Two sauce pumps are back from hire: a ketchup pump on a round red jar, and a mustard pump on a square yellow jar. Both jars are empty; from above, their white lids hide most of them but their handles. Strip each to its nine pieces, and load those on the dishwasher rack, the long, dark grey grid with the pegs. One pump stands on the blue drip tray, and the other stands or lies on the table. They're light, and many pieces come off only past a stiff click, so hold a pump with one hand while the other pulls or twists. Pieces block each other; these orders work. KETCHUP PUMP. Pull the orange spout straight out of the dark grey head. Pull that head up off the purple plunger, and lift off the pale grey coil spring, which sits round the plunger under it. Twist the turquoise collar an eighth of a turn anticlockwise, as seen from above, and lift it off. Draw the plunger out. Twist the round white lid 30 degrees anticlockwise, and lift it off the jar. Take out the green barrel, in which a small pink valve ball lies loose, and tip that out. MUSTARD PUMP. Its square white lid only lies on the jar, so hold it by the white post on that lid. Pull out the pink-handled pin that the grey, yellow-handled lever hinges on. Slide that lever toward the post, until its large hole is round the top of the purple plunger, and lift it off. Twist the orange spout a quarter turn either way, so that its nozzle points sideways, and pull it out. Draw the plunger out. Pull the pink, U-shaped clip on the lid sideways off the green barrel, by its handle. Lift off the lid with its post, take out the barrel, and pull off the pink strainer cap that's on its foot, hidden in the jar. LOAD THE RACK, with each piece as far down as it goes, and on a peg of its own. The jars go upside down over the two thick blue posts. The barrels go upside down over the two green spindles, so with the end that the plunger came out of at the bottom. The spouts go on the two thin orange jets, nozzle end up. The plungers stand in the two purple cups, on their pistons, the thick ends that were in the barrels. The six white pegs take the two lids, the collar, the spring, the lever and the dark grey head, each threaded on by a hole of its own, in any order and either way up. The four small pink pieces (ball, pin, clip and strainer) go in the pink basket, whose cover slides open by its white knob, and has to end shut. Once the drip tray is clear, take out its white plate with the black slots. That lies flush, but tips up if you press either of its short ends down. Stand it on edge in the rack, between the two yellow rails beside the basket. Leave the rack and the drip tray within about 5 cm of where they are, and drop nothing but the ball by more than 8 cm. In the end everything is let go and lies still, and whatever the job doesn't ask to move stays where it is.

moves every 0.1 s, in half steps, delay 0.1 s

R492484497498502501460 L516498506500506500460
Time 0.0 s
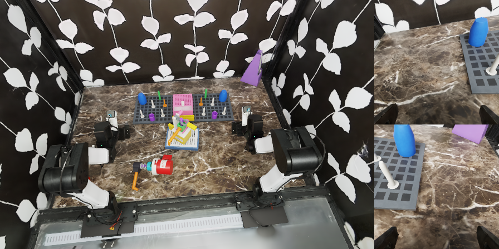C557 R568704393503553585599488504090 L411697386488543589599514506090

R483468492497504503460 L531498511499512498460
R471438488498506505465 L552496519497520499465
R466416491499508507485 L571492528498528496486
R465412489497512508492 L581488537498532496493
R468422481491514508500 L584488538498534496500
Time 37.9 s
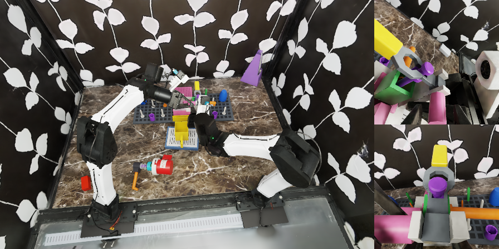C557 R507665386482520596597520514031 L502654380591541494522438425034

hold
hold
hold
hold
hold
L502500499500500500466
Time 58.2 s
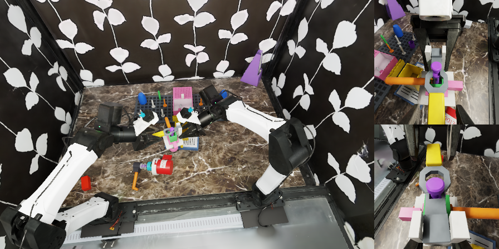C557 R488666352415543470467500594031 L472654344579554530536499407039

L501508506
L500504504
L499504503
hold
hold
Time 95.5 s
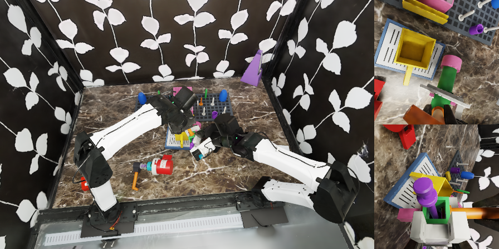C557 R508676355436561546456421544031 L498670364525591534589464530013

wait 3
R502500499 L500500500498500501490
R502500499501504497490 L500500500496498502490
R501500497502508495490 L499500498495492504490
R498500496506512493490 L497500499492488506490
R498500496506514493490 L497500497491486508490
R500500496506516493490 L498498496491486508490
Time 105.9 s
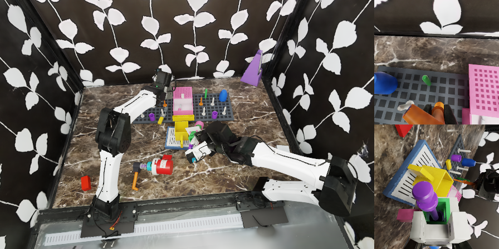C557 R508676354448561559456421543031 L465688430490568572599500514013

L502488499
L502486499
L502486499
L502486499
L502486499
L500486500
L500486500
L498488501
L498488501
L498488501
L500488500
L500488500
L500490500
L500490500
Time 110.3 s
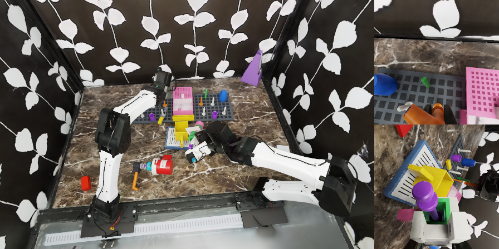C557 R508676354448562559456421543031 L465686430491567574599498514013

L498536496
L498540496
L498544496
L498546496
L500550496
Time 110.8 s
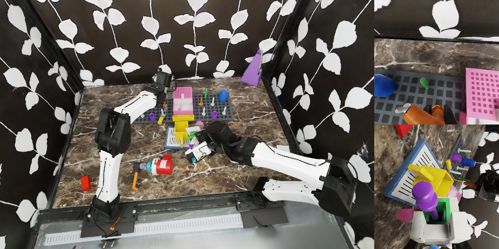C557 R508676354448562559456421543031 L466687431491566575599498514013

L498552496
L498556496
L498560494
L497566493493500503490
L498572490491500504490
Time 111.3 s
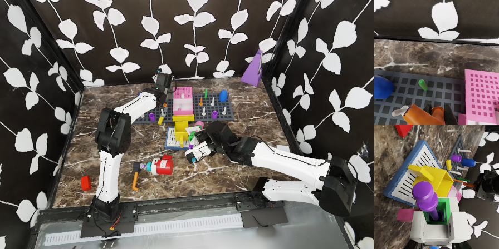C557 R508676354448562559456421543031 L466688431492564577599496514013

L495578489489500505490
L495580489489500505490
L495580489487500506490
L495584489487500506490
L493586490486500508490
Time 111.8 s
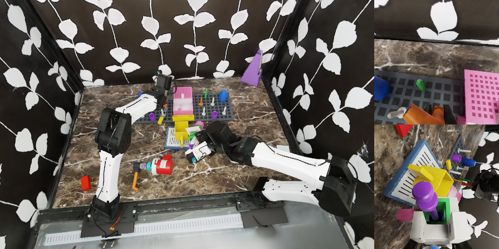C557 R508676354448562559456421543031 L466689432492562578599495514013

L493590490486500508490
L494588487486500508490
L492588486485500506490
L492586486483500507490
L491582484484500509490
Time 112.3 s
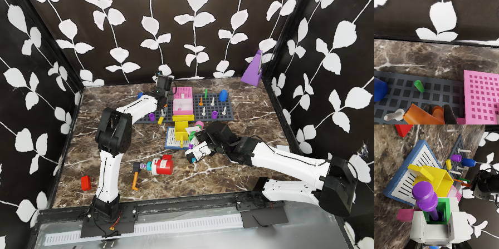C557 R508676354448562559456421543031 L467690432493561579599494514013

L491582484482500510490
L491582484484500509490
L491574484484500509490
L488558483484500509490
L500500500500500500490
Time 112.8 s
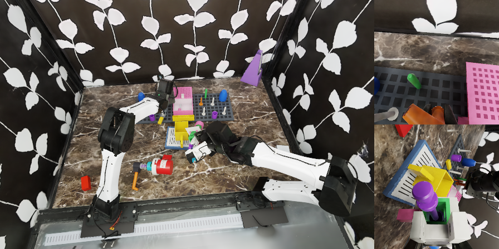C557 R508676354448562559456421543031 L468698431494564577599494513013

L500500500500500500490
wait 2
L501500502
hold
L506500504
L509500505
L509500507
L509500507
L511498504
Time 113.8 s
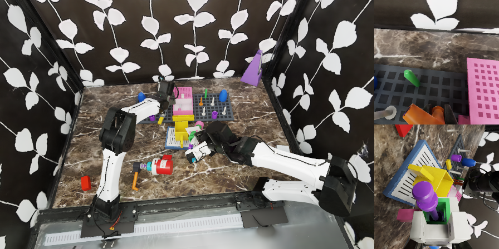C557 R508676354448562559456421543031 L468699431493564576599495513013

L510498502
L510498502
L510498502
L510498502
L508498503
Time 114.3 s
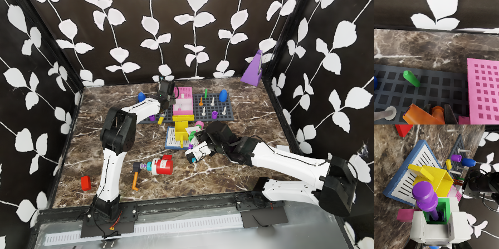C557 R508676354448562559456421543031 L468699431492565576599496513013

L506492504
L502476510507498495490
L502476510507500495490
L503476512507500497490
L502478510507500497490
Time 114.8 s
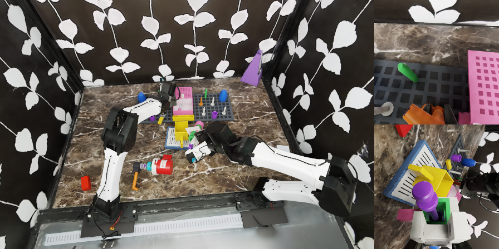C557 R508676354448562559456421543031 L469701430492567574599497513013

L502480510507500497490
L501484506506500498490
L501486506506500498490
L502488504
L502488504
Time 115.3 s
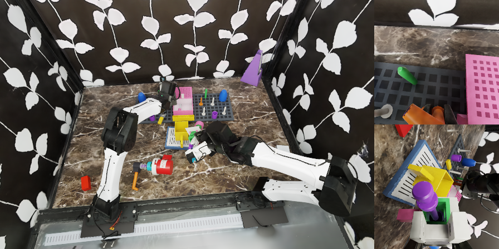C557 R508676354448562559456421543031 L469700431492565575599496513013

L501490502
L500494500
L500494500
L500494500
L499494498
L499494498
L499494498
L499496498
L499496498
L499490498
L499486498
L499474498
L499466498
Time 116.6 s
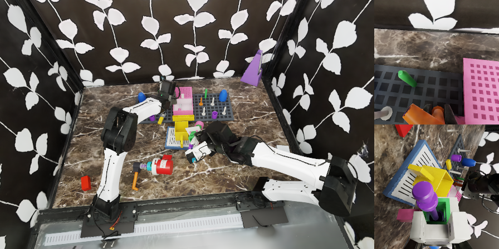C557 R508676354448562559456421543031 L470699432493564576599495513013

L499458498
L499452498
L498450496
L498452494
L496458495
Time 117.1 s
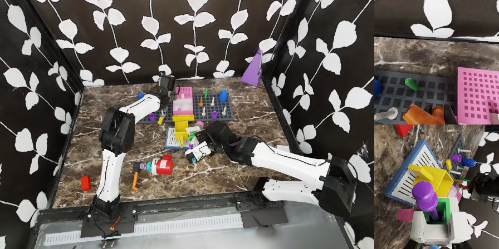C557 R508676354448562559456421543031 L470692432493563577599494513013

L496460495
L495470493494500502490
L497478493494500502490
L497490493494500502490
L498496494
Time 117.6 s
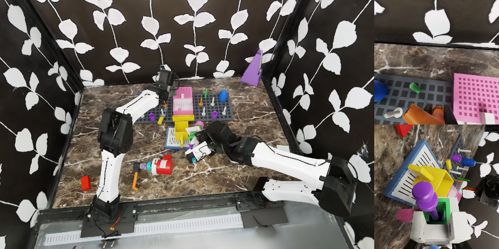C557 R508676354448562559456421543031 L470684432493563577599494513013

L498498494
L498496496
L499496498
L499496498
hold
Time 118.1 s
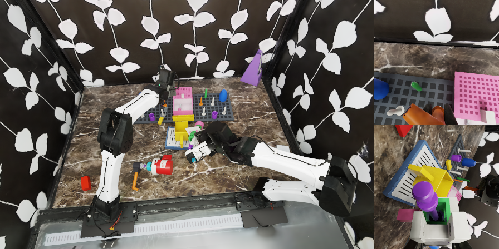C557 R508676354448562559456421543031 L470684432493564576599495513013

hold
hold
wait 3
L497500499
L495502498
L489506496498500501490
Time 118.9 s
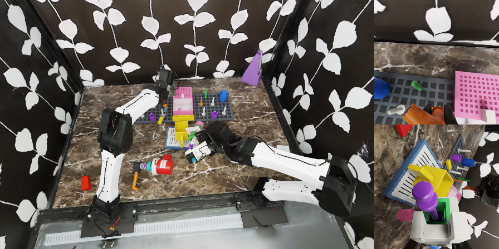C557 R508676354448562559456421543031 L469683432493565576599496513013

L486510493497500503490
L485518491
L481524491493498505490
L479526492493498505490
L475526491493498505490
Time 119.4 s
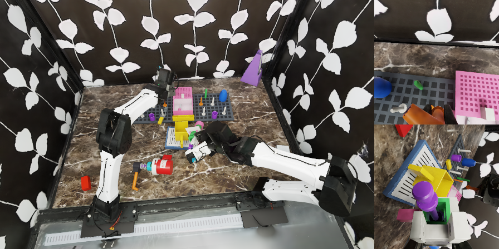C557 R508676354448562559456421543031 L469682431493565576599496513013

L474528490493498505490
L476526491493500505490
L484520494495500504490
L489516496
L491516495
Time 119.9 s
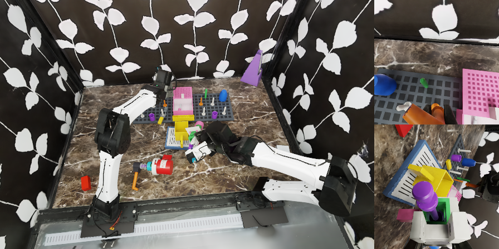C557 R508676354448562559456421543031 L466684430491566575599497515014

L491516495
L491516495
L492514497
L496508500
hold
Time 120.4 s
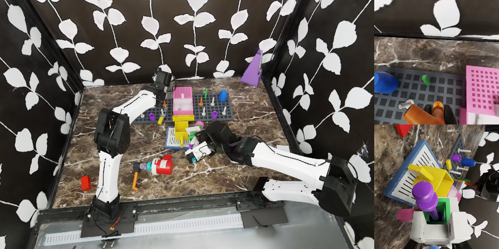C557 R508676354448562559456421543031 L465686429490567573599498514014

hold
hold
hold
hold
hold
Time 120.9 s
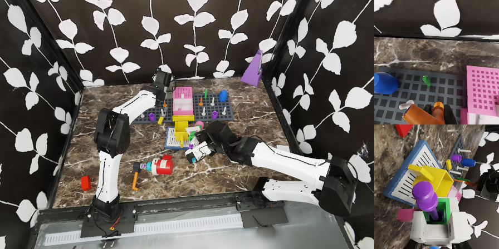C557 R508676354448562559456421543031 L465686429491567574599498514014

hold
L500504500
L500506500
L500510500
L499512503
L499516503
L497520503503500501490
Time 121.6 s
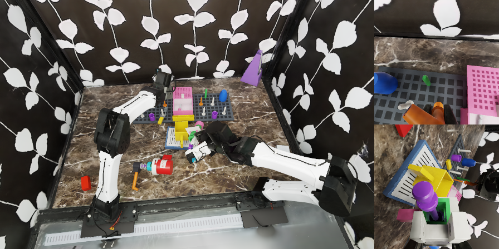C557 R508676354448562559456421543031 L465687429491567574599498514014

L497520503
L497522503
L497522503
L497526503
L497528503
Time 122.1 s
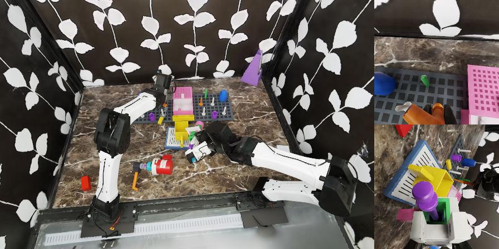C557 R508676354448562559456421543031 L465689430491566575599498514014

L496532502
L496536502
L496538502
L498542501
L498544501494498502490
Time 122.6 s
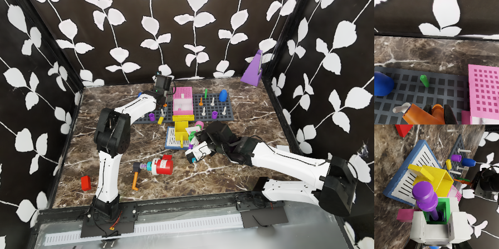C557 R508676354448562559456421543031 L465690430491565576599497514014

L498548501494498502490
L498552501494498502490
L498558501493498503490
L498560501493498503490
L498562501493498503490
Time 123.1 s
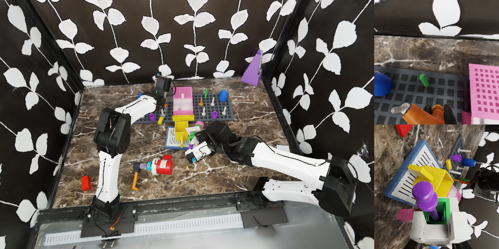C557 R508676354448562559456421543031 L465691430492564576599497514013

L496568502493498503490
L498568501493498503490
L498564501493498503490
L498556501493498503490
L498550501493498503490
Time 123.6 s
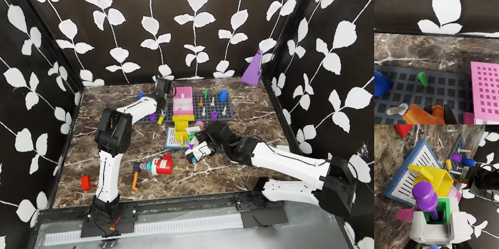C557 R508676354448562559456421543031 L465694430492564577599496514013

L498548501493498503490
L498548501493498503490
L498548501493498503490
L497542499493498503490
L497524499
L497508499
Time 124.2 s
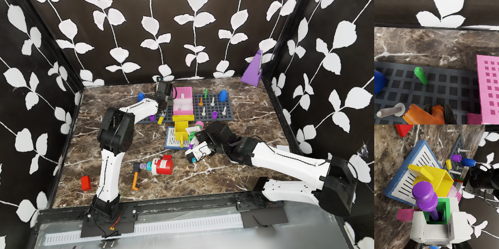C557 R508676354448562559456421543031 L465700430491566575599498514013

hold
hold
hold
hold
hold
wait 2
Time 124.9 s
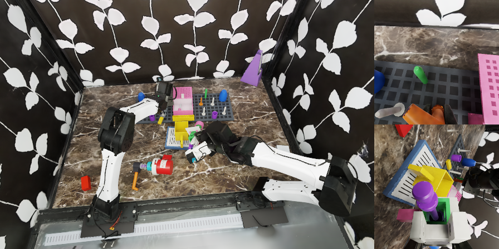C557 R508676354448562559456421543031 L465700430491566575599498514013

hold
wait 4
R498498501495500504490 L497500499500500500514
R497494499489502509490 L497500499500500500512
R495488498477504518490 L497500499500500500510
R493482499468508527490
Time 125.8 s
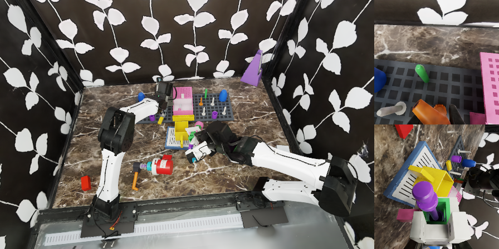C557 R508676354447562558457422545031 L465700430490567574599499515025

R488474498462510534490 L502486495
R484472494458510538490 L503476488
R483474490454508539490 L505452472
R483476490451508538490 L508428457
R482476488451508538490 L511402441509508492500
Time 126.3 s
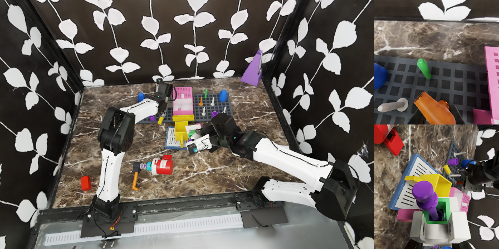C557 R508673355439563549475426563031 L464701428489568572599500515025

R481476486453508538490 L507392430515510489500
R483480486462504529490 L509412444515510489500
R484480487464504528490 L523422447521518482536
R484476489463504531490 L531432441525526476536
R486476493466504528490 L530442437522528475519
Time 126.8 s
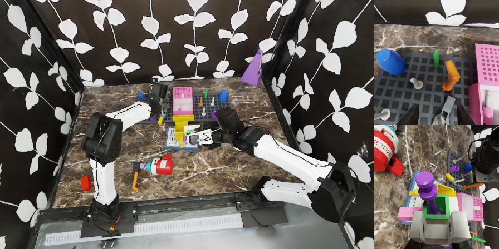C557 R507670355431561539492439579031 L461691416493566575599497512050

R485474491467504529490 L536420441529532472500
R483472490466504532490 L542406445537536469500
R483472492467504529490 L538416447534534472500
R482470495468504531490 L536416443534536472500
R481466495467504534490 L536412441535536470500
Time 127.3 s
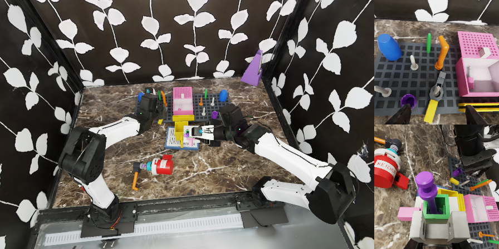C557 R506669354425558532504455589031 L462685401511559580599484499060

R481466497470504532490 L532422443532534473500
R481466497469504533490 L532416438534536472500
R482468495467504534490 L531414435534536472500
R482472495470502532490 L525424437531534476500
R484474494469502533490 L524418433532534473500
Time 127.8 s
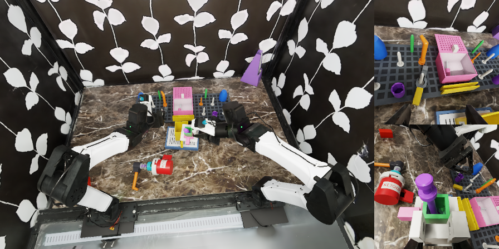C557 R505665354418550528515472595031 L464678388531547583594471481060

R485478491466502532490 L524420429534536472500
R488484492467502529490 L523428431531534476500
R487482490467502529490 L524424429532534473500
R487482490466504532490 L526422424534536472500
R488482492467502529490 L522430425530534474500
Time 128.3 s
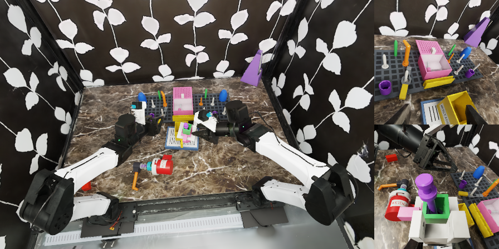C557 R504662354412541524522489597031 L465671376546534582587464466060

R491478493468504531490 L521426421530534474500
R489472494466504532490 L521424417531536471500
R491476493470502531490 L518434420528534475500
R491472493470502531490 L518434416530534474500
R491472495469504533490 L519432411530536474500
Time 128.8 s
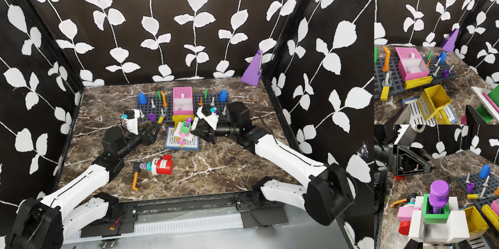C557 R502660354407531522527513595031 L465662362563515576574457448060

R493472494471502530490 L518440416526534476500
R493472494470504531490 L517434412528536475500
R493468494470504532490 L515438409528536475500
R493472494473504529490 L514446416525532478500
R493468494470504532490 L513452425523530482500
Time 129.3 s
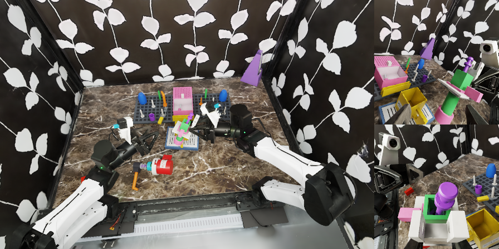C557 R501657354405521522528535589031 L466654348574497567559455433060

R494462496466504537490 L512458436520526485500
R491462495463506540490 L512470451516520491500
R491462495459506542490 L508480464513516494500
R489462496459508542490 L509484475512512497500
R492460501457510542490 L508486477512510497500
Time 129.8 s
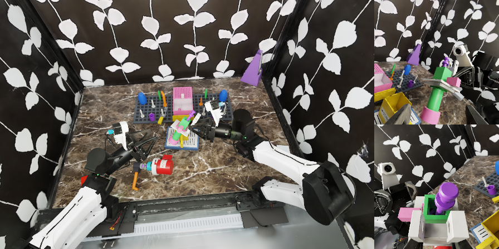C557 R500654354403508524524556579031 L467649342579487560550456426060

R494460502458512544490 L506488478512510497500
R496460506458514544490 L507488480510510498500
R498462505459514542490 L505488482510508498500
R499460507459514542490 L503488488508506499500
R501466508471512534490 L501494493
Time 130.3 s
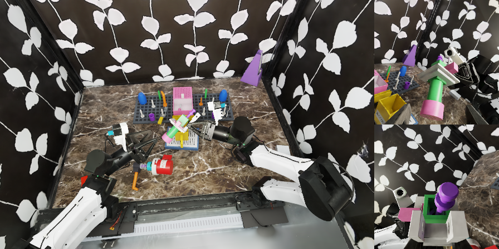C557 R498650353405493530512581558031 L467648340581484557546458422060

R501470508470512532490
R502472510467512534490
R503476507475510528490
R505480507480510524490 L499502503
R505484507483510521490
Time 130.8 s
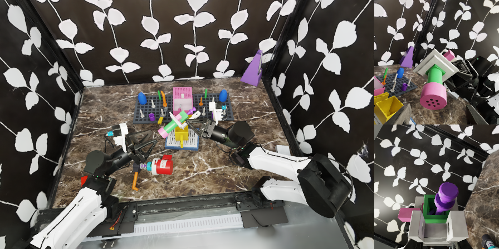C557 R497646353408485536502590543031 L468647339582483555545459420060

R504486505489506516490
R505488502494504511490
R506492504497504508490
R505494502499504507490
R504494500501504506490
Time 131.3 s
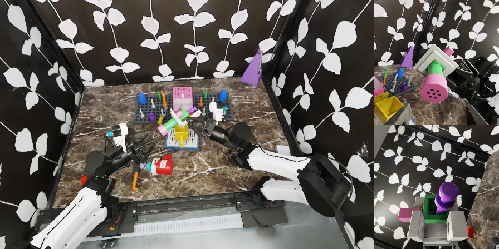C557 R498645354410482540497593536031 L468647339582483555545459420060

R502494499
R502496499
hold
hold
hold
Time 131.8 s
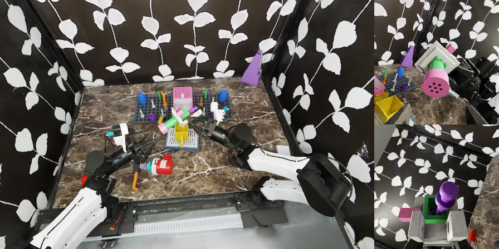C557 R498644354411479541495593537031 L468648339582483555545459421060

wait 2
L507496506499500498500
L514494513
L524490525497500497500
L529480527
L526464526507500495500
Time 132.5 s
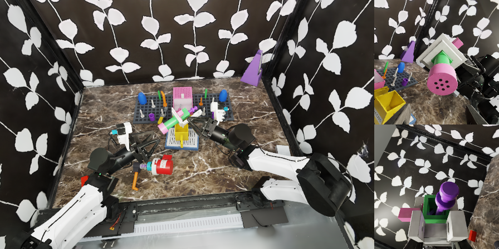C557 R498644354411479541495593537031 L470651341582488555545455423060

L519458520510498493500
L515458515512498493500
L514460512512498493500
L514462512512500493500
L514464512510500493500
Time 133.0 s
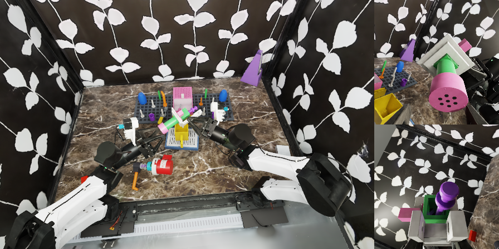C557 R498644354411479541495593537031 L474650345582489556545453424060

L511466506510500493500
L511466504511500495500
L509466505511500495500
L507470506509500496500
L506472504509500496500
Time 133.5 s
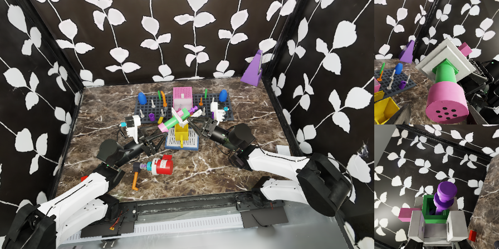C557 R498644354411479541495593537031 L476649346582488555545453424060

L504474500509500496500
L504474500509500496500
L503474501509500496500
L502474499509500496500
L502476499509500496500
